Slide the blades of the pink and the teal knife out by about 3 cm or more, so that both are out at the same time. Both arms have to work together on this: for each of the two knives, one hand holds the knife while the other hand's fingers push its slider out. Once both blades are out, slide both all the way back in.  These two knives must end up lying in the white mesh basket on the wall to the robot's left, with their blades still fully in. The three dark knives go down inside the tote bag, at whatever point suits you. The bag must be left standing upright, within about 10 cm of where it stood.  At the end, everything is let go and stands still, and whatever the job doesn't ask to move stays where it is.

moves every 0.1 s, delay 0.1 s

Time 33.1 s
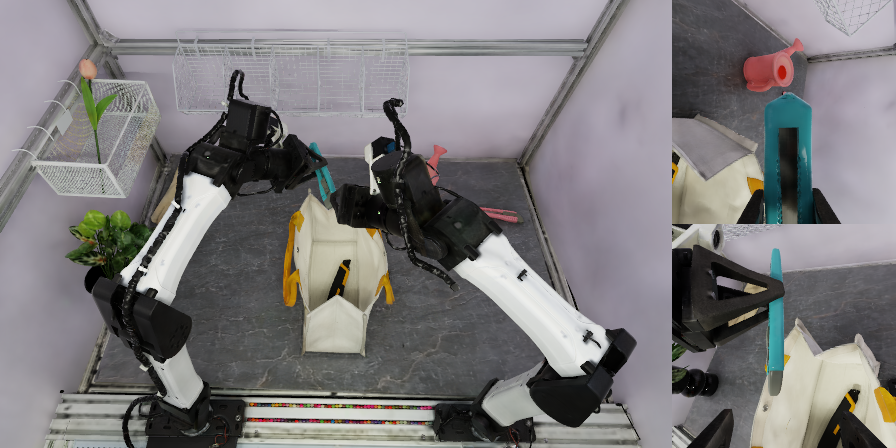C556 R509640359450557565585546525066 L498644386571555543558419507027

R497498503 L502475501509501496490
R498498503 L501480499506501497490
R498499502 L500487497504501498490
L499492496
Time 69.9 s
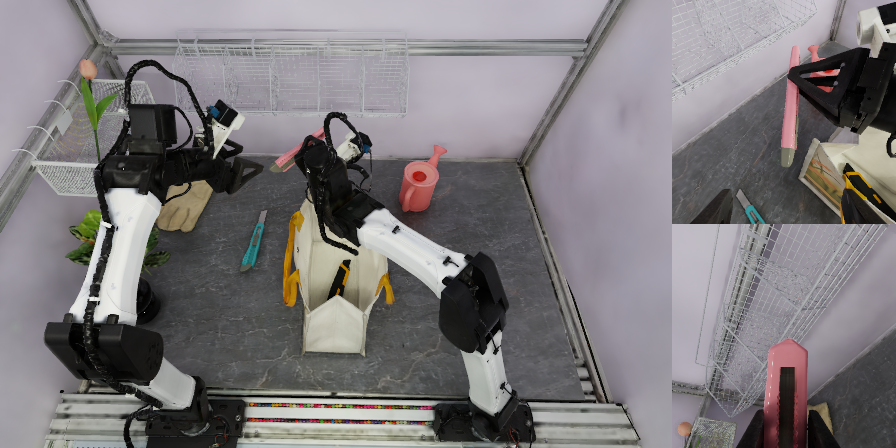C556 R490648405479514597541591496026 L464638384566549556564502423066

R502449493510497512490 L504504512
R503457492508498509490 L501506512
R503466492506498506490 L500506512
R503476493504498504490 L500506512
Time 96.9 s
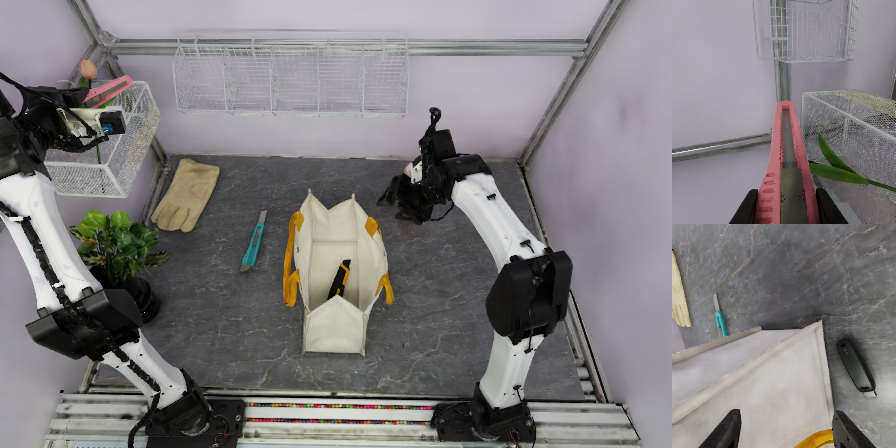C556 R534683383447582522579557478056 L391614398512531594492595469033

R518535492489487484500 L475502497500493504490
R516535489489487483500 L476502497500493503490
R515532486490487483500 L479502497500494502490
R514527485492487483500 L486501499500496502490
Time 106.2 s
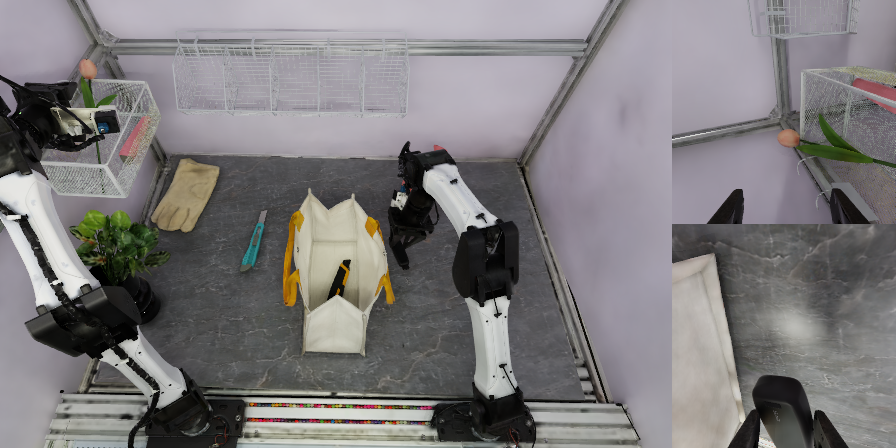C556 R542707374475594477596526504033 L386614399505532595490595469052

R499504501 L499504502
R499504501 L499504502
R500504501 L499503502
R500504501 L499503501
R500504501 L499502501
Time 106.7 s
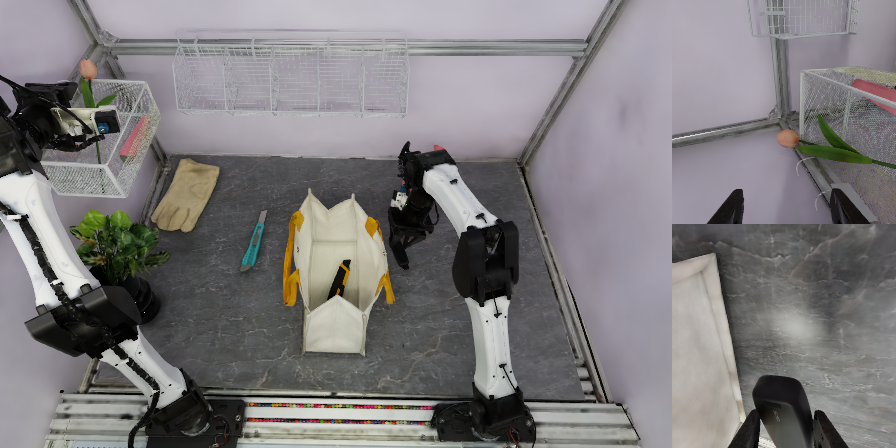C556 R542707374475594477596526503033 L386615399505532595491595469052

R500503501 L499502501
R500502501 L499502501
L499502501
L499502501
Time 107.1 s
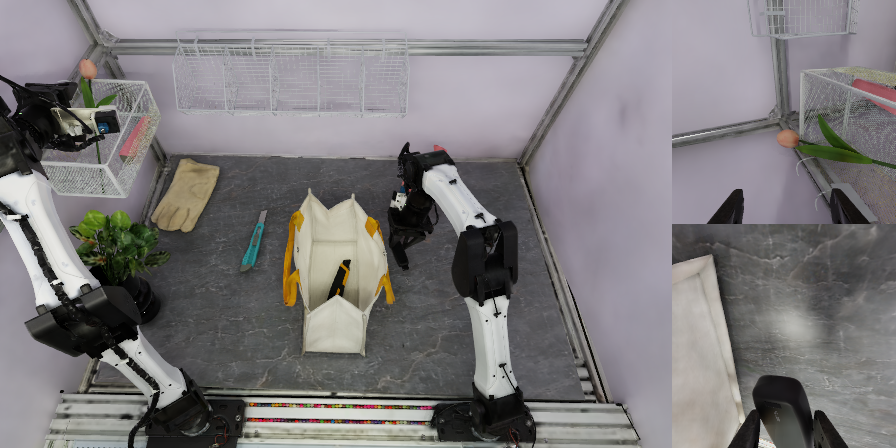C556 R542708374475594477596526503033 L386615399505532595491595469052

L499502501
L499502501
L499502501
R504486500502501502490 L509502500499498498500
R508472501505501503490 L520501498499496495500
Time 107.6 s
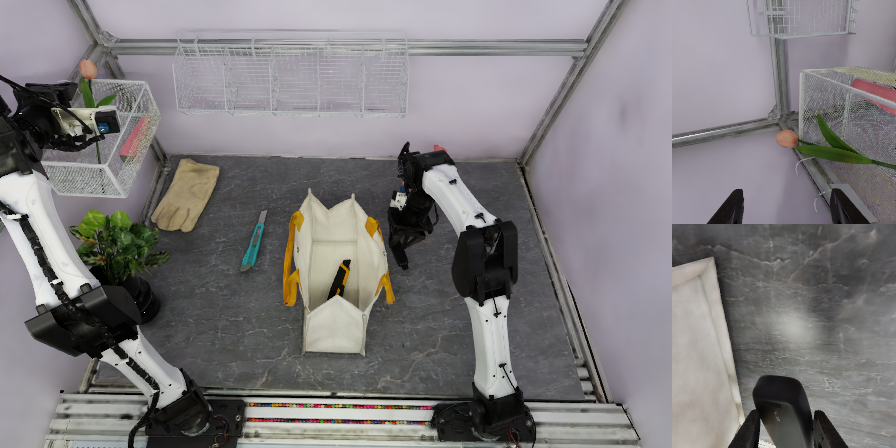C556 R542708374475594477596527503033 L386615399505532595491594469052

R510463501507501504490 L525500497499495494500
R514450500510502504490 L530490492501494494500
R515439498513503505490 L528481487504492495500
R515433496514503506490 L527481485504491494500
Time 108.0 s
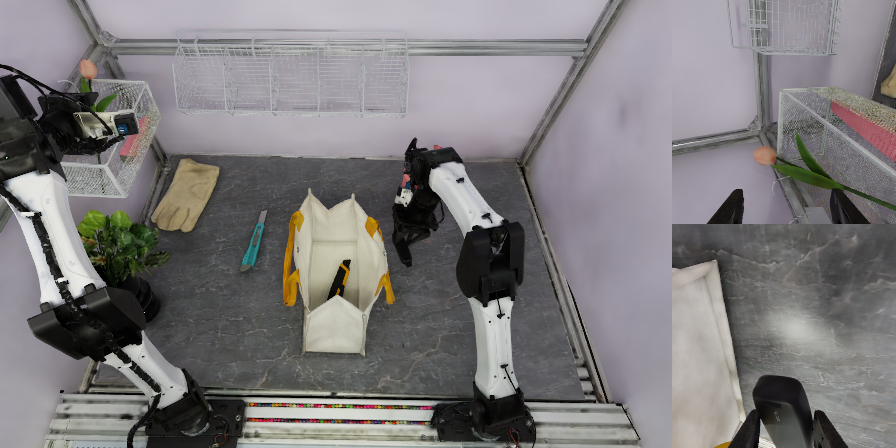C556 R545704375473594481596528503033 L393621401505538592499593462052

R511446495511502505490 L519483488504492496500
R512452492510503504490 L518487490503492495500
R512454491510503504490 L517493490503492494500
R514447490512504505490 L521497489502491492500
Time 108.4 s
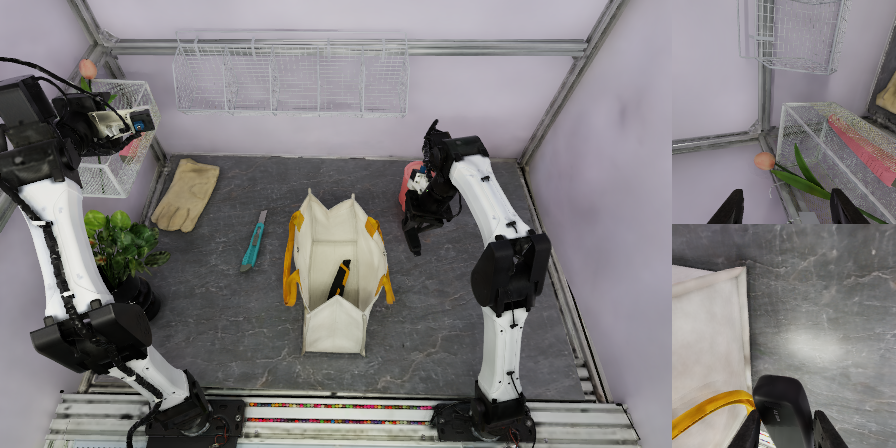C556 R548690375468595493595532503033 L400620399503538593506592462052

R512455490510503504490 L517491489503493494500
R511454487511504504490 L517488489505493494500
R510455485511504504490 L516491489505492494500
R511451483512505505490 L519497488504491492500
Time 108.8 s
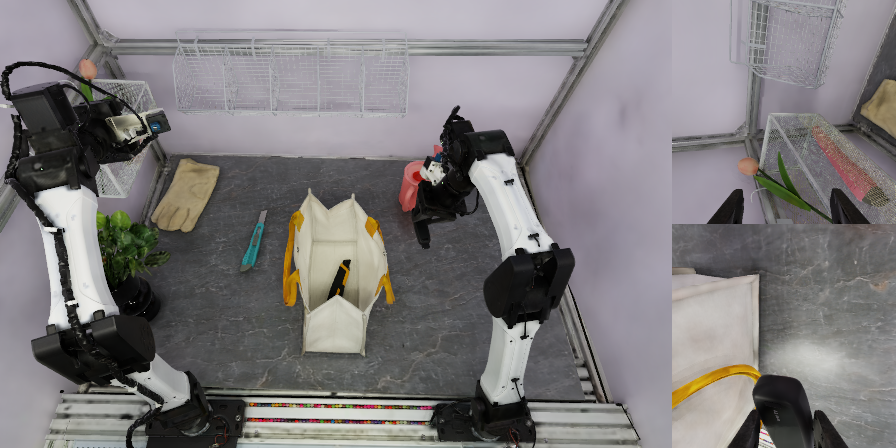C556 R551678373465594504594535503033 L406624397501540592514591460052

R510458487510505504490 L516492490505493494500
R507457485510506504490 L514492491505493494500
R504457483510507504490 L513494491506493493500
R502451481512508505490 L516499490505492492500
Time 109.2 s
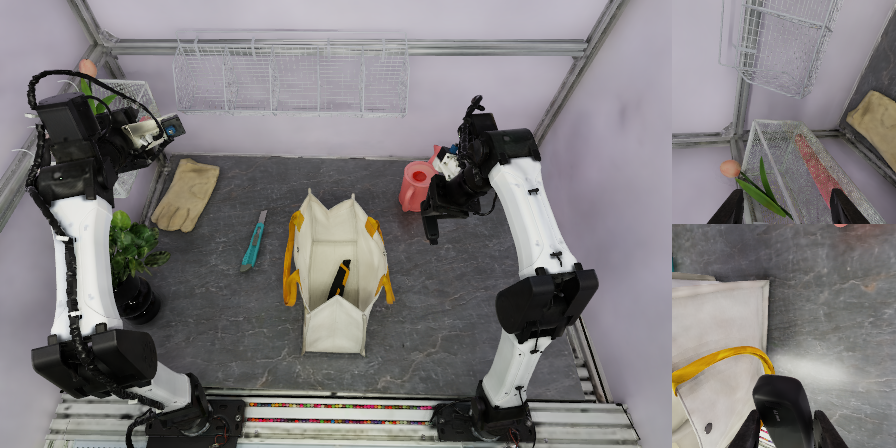C556 R554667370463592514593537503033 L411627395500541591523589460052

R502458483511507504490 L513495491505494494500
R494457483510507505490 L513495492506493493500
R486459483509508505490 L514499492506492492500
R485465487508508504490 L513501491505493492500
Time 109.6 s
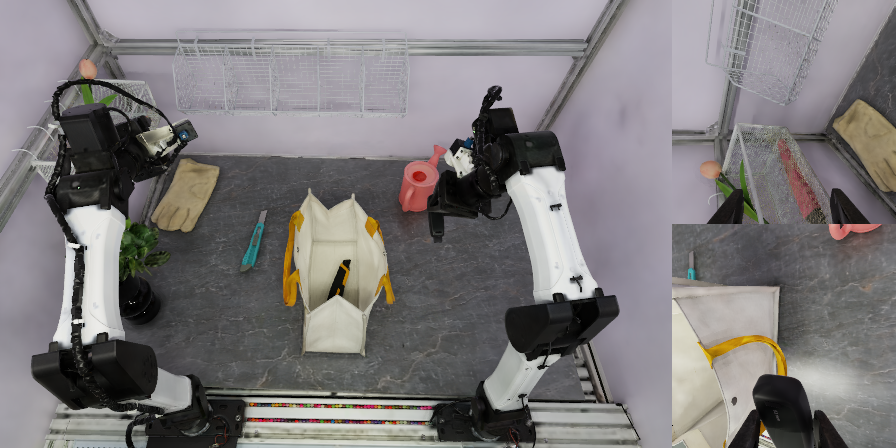C556 R554657365462589524592540499033 L416633394499542591531586460052

R477465487509508504490 L517504492505493490500
R475465490509509503490 L516506493506492489500
R470468494509509503490 L517513493506492487500
R467470497509509503490 L518515494506492486500
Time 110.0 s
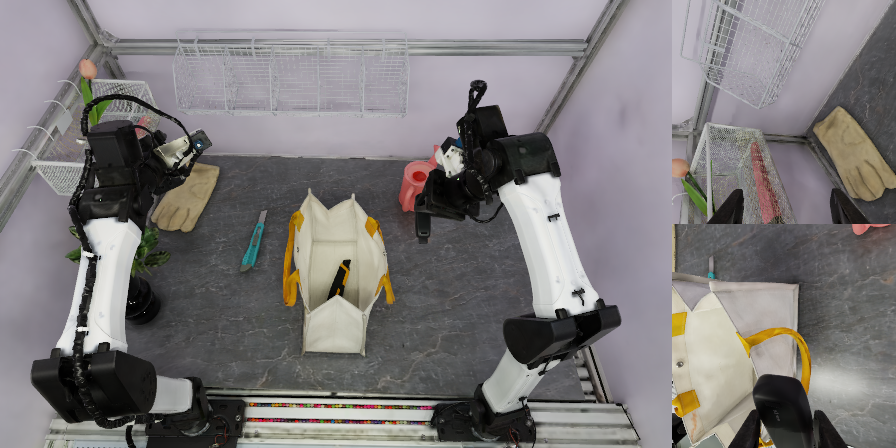C556 R545650361460588527590543497033 L422641392499545589541582459052

R467477499508510503490 L516514494507491486500
R466481502507510503490 L516512495508491486500
R465485504507510503490 L515511494509491485500
R464487505507510503490 L514510494509491485500
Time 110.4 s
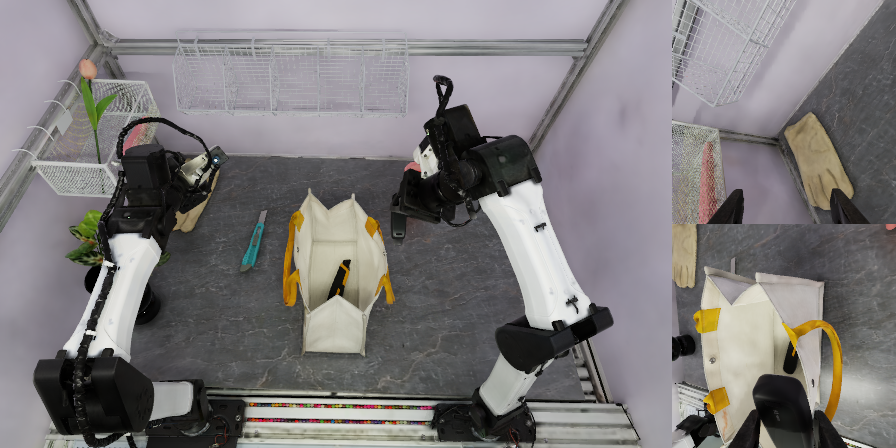C556 R532646357459586530590544495033 L429654391500548588554574460052

R464489504506510503490 L513511494509491484500
R464490504506509503490 L513511494509491484500
R464492503506509503490 L512512495510491484500
R465496502505509502490 L511512495510492483500
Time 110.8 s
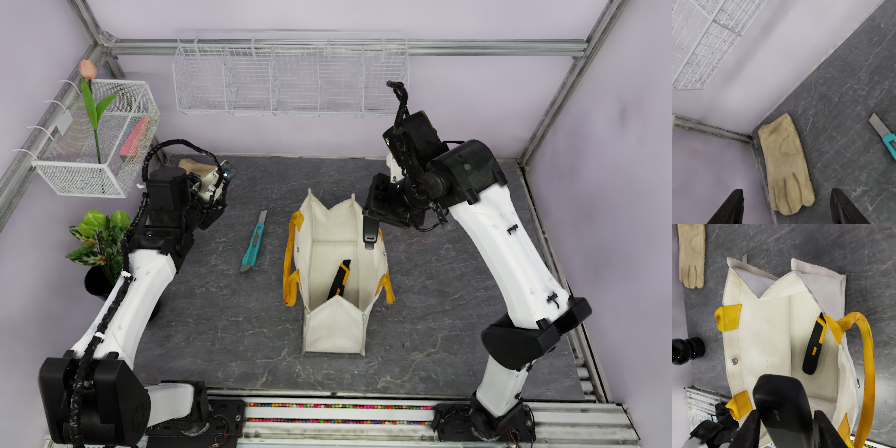C556 R519647355460586531589544492033 L435666388501548587566565463052

R466501501504509501490 L510512496510492483500
R468505501503508500490 L510511496510492482500
R474512502501508498490 L510511496510492482500
R478517502500507497490 L510512496509492482500
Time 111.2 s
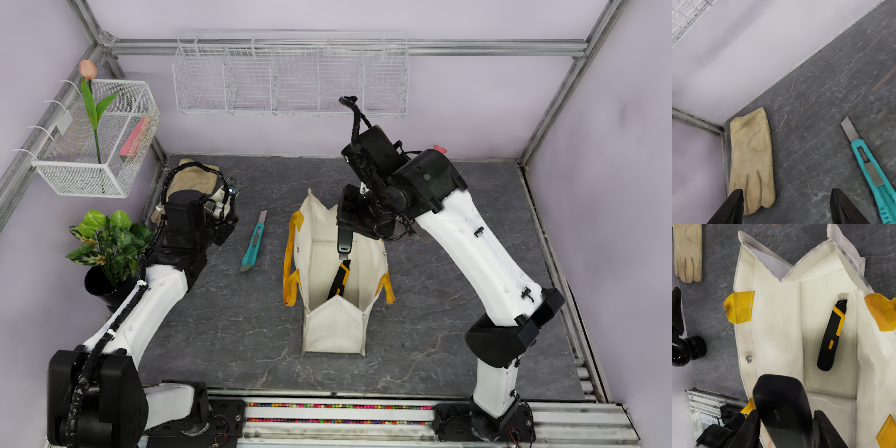C556 R507651352463588528590542489033 L439678385504549587578553467052

R485522504499507495490 L509512496509492482500
R489526503497506493490 L508513497509492482500
R493532503496505491490 L508517497508492482500
R496537502494503490490 L507520497507492482500
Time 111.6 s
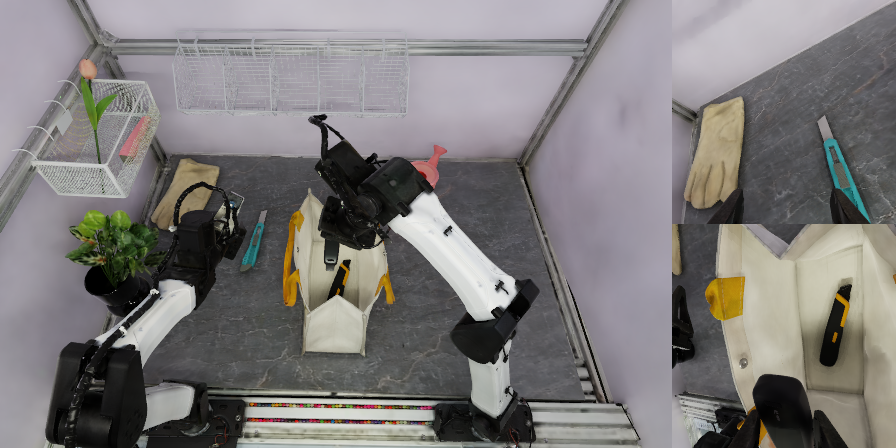C556 R501660351469592523592535484033 L442688382506547588587540472052

R500538499493503489490 L507521495506492481500
R502538497493502489490 L506521494505492481500
R502538495493502490490 L506519493505492481500
R501539494492501490490 L506519492505493481500
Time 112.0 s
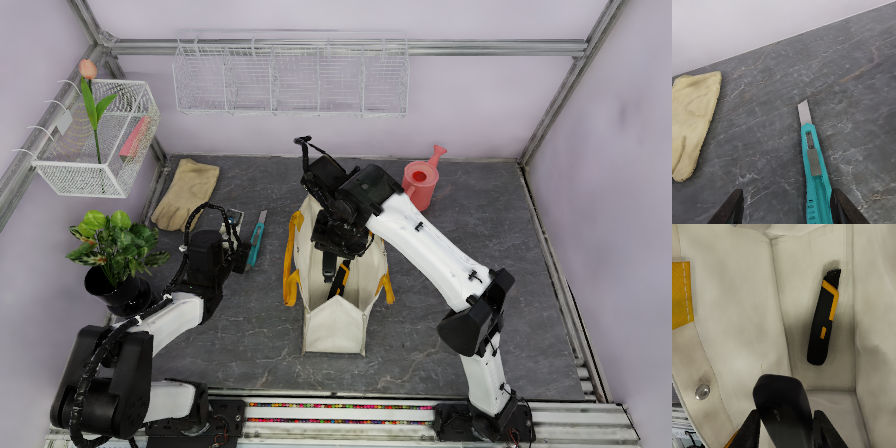C556 R501673350479597513595523480033 L444701378508548587595524478052

R500539494492501491490 L506519489505493481500
R499539495492501492490 L506518488505493481500
R500540494492500492490 L505505494506495486500
R500539494493500493490 L504493501507497490500
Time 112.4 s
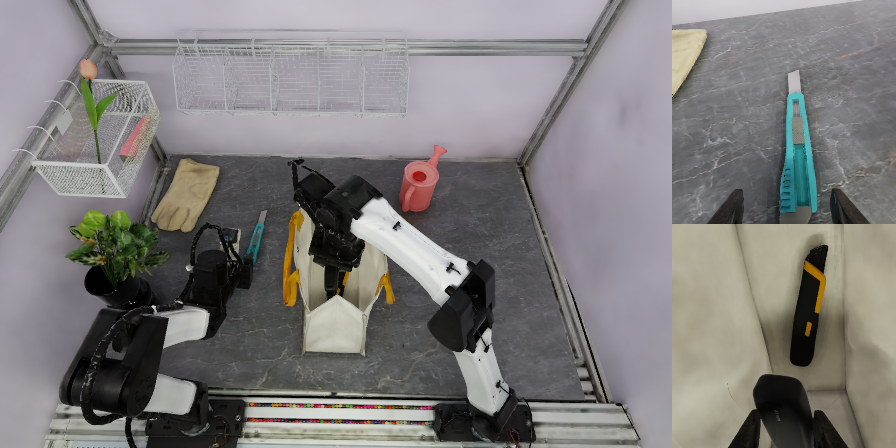C556 R501686348489599502597511478032 L444713372510551586598508484052

R499539495493500494490 L503483506508498494500
R499538496494500495490 L503485505507499497500
R498526498497500498490 L502489503505499499500
R500524499498500498490 L501491502504499499500
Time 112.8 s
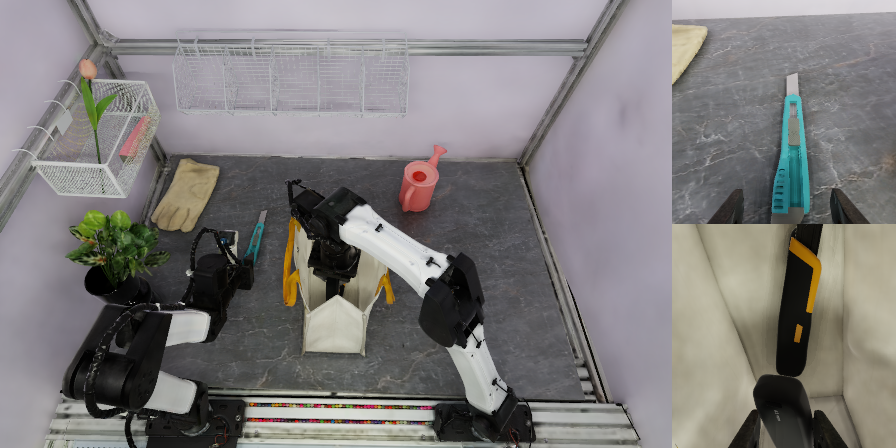C556 R502699345495600491597503477032 L445712373511547588599502486052

R500520500498501499490 L501493501503499500500
R500520501 L500495501
R501519501499500499490 L499496500
R502517501499500499490 L498497500
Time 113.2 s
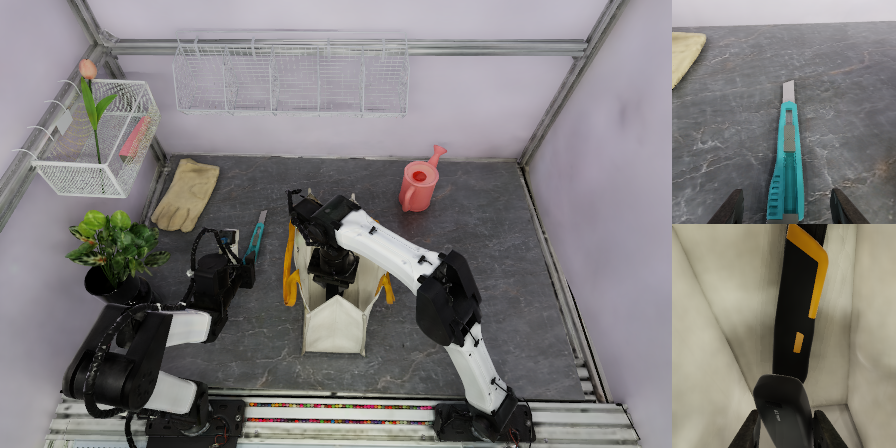C556 R501705344496599488597501477032 L446710373512545589599501486052

R501514502 L498498500
R501512502500500499490
R502512501
R503512501499500498490
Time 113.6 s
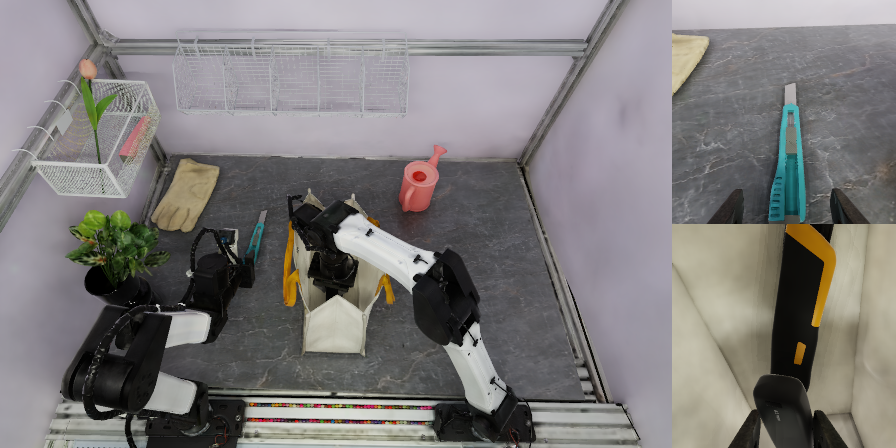C556 R501709344496599486597501477032 L446710374511544589599502487052

R504512501
R503510501
R504507502
R504505502
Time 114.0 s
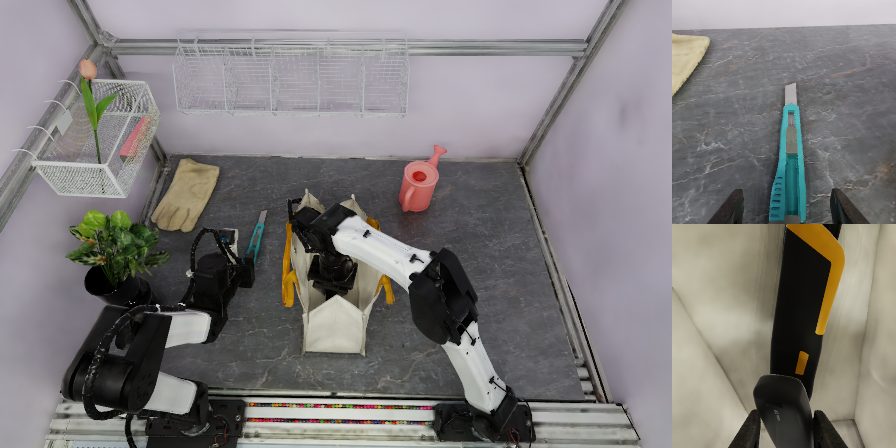C556 R501712343497599485597500477032 L446710374511544589599502487052

R504503502501500499522
R504503502500500499522
R504502502500500498520
R505502502
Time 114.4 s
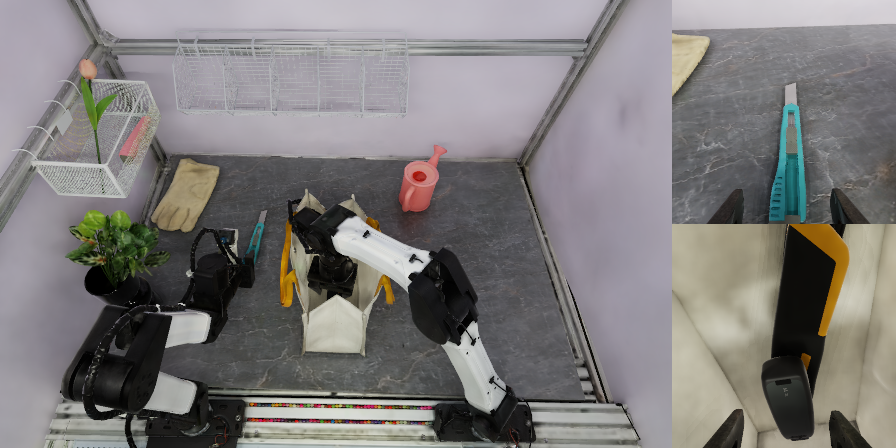C556 R501712343496599484597500477053 L446710374511544589599502487052

R504502502
R504501502
R504501501
R503501501
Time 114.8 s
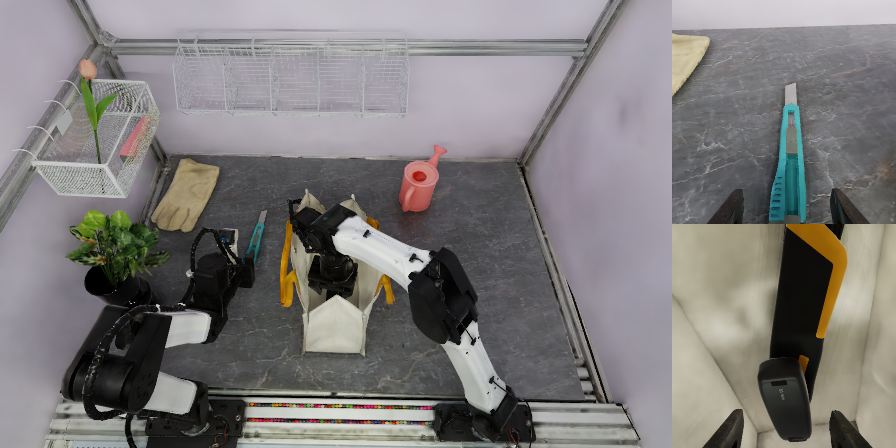C556 R501713343496599484597500477053 L446710374511544589599502487052

R503501501
R502500500
hold
hold
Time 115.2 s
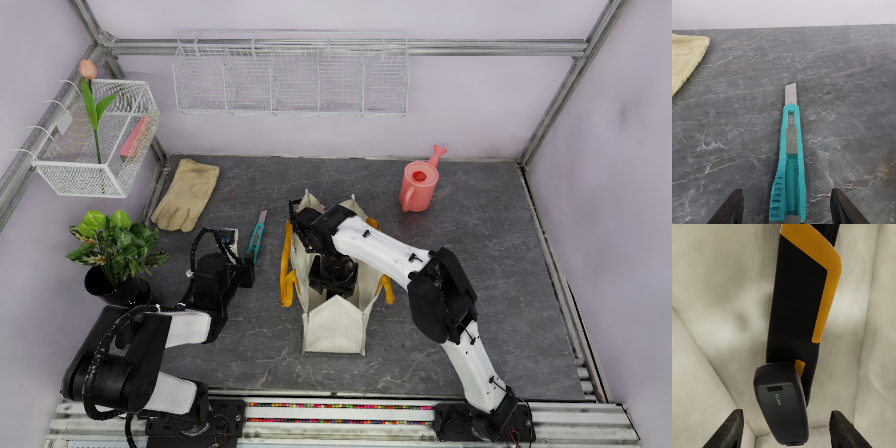C556 R502713344498599485597499477053 L446710374511544589599502487052

hold
hold
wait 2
R499490501502500501500 L501506502
R499482501503500501500 L501512504
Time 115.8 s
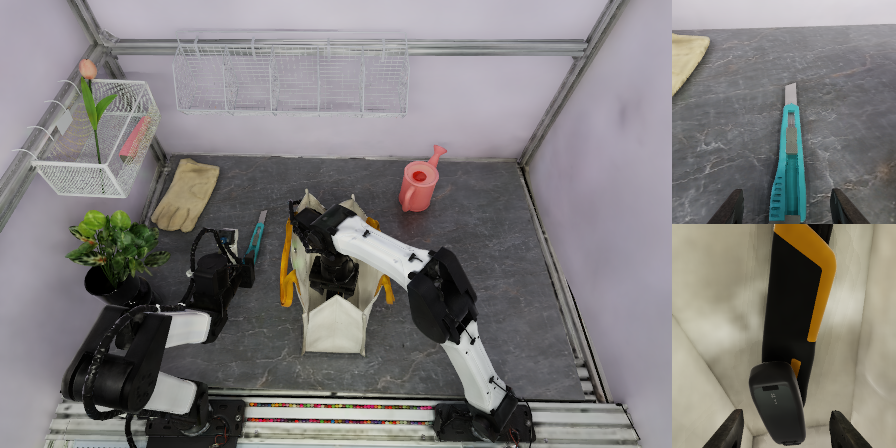C556 R502713343498599484597498477053 L446710374511544589599502487052

R498468501505500502500 L501521506500501500500
R498456500507500503500 L501528508
R499455499507500503500 L501523508
R501448500509501504500 L502516508503502499500
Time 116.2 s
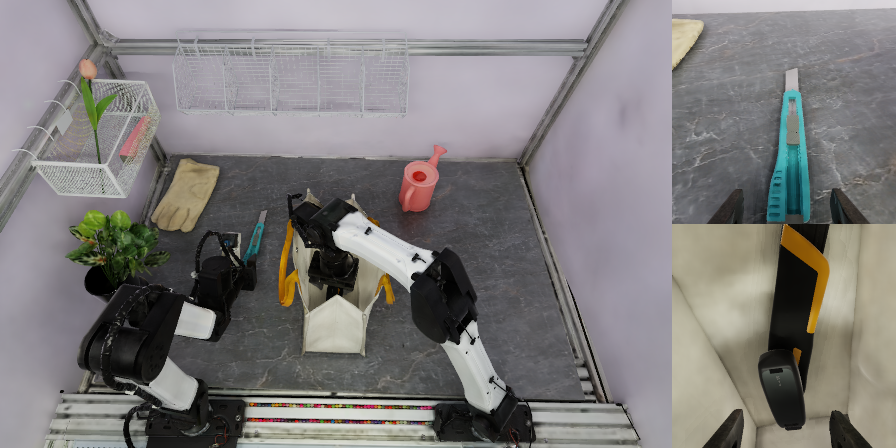C556 R502708345498599487597499477053 L446718374510547588599502487052

R501443499511501505500 L502511507505502499500
R500447499510501506500 L501510506504502500500
R500445501512501508500 L500513504503501500500
R500445503512501509500 L499513504503501500500
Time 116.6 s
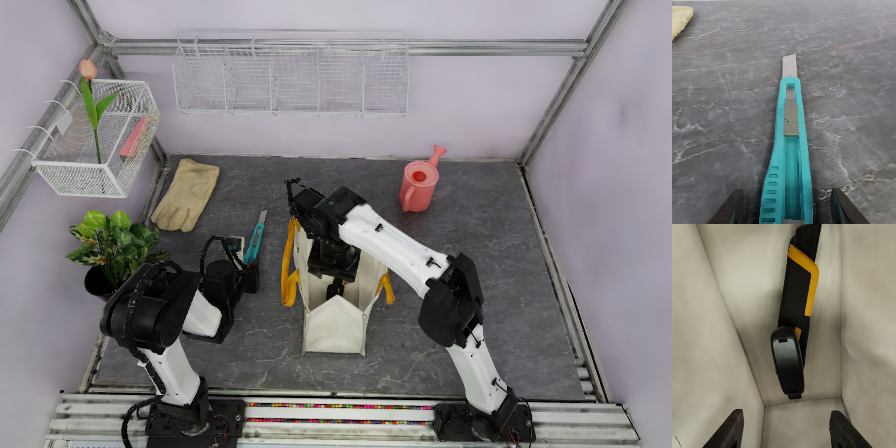C556 R502695346495600495597504477053 L446723375512546588599501486052

R500450503512501509500 L499512503
R500447505513501511500 L499510502
R500445506514501512500 L499507502
R499448506514501511500 L499507501
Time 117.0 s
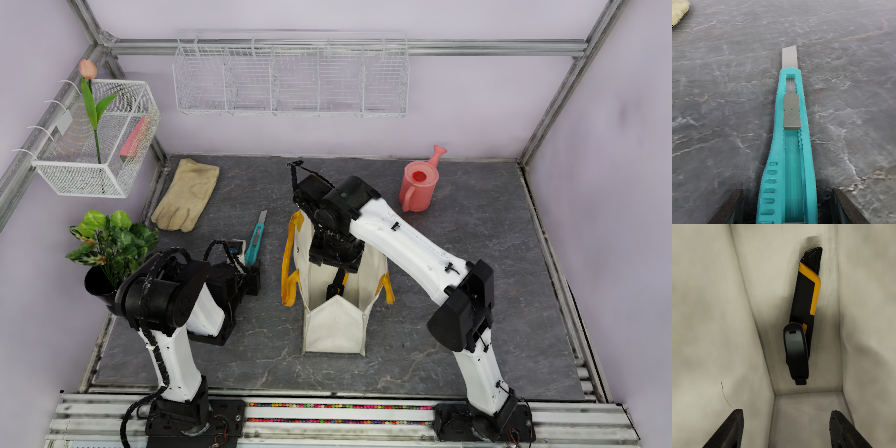C556 R502684348489599505597512478053 L446726376512545588599501486052

R499445507515501513500 L499507500
R501444507515501513500 L499507499
R501448506514501513500 L499507499
R501444505515501514500 L499507499
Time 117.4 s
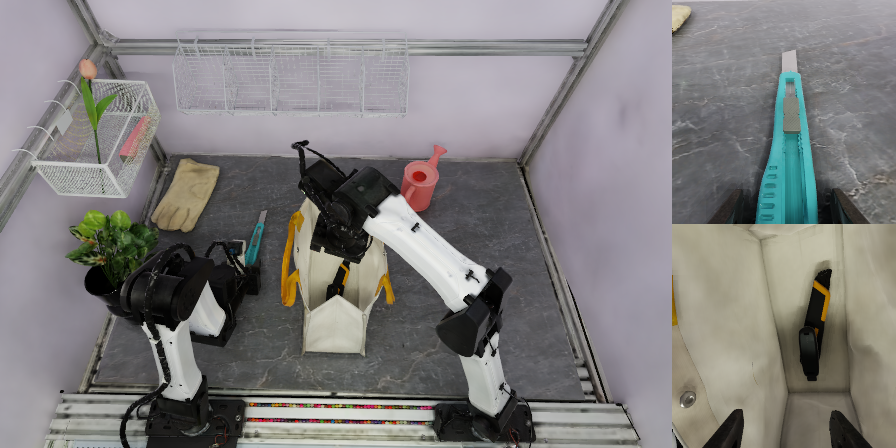C556 R502672350481597516595523479053 L447726377512543589599501486052

R502442505516500515500 L499507499
R502446505515500514500 L499507499
R502446506515500515500 L499507498
R500450507514500515500 L499507498
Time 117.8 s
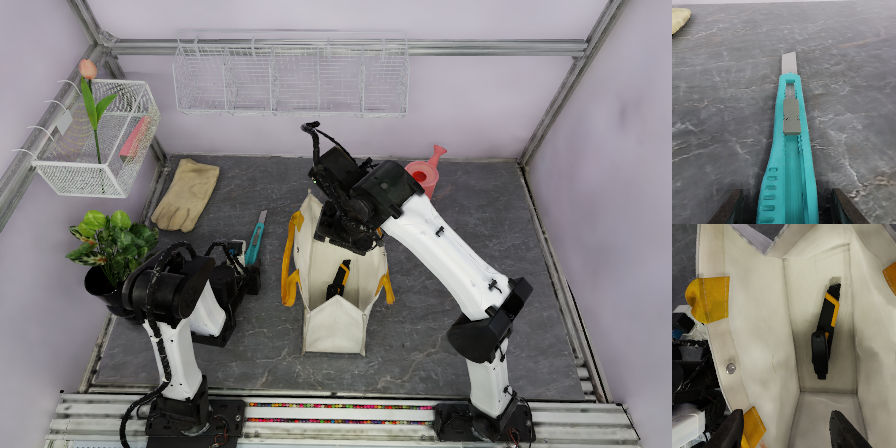C556 R503660350473593525593532482053 L447726377513542590599502485052

R499454507514500514500 L499507498
R498457506513500513500 L499507498
R498460505512500512500 L499506498
R498465505511500511500 L499506498
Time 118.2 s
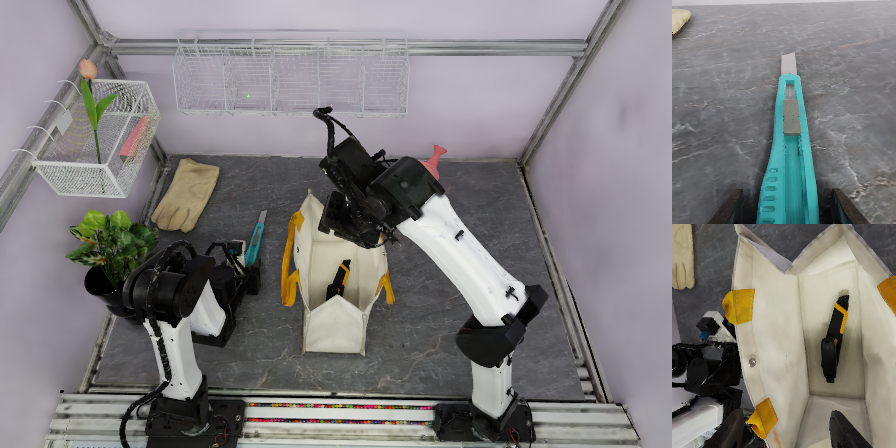C556 R503653351467589532590539484053 L446726377513542590599502485052

R498467505510500511500 L499506498497499500460
R499467505510500510500 L499506498497499500460
R499468505510500510500 L500506497497500500466
R498467504510500510500 L500506497498500500468
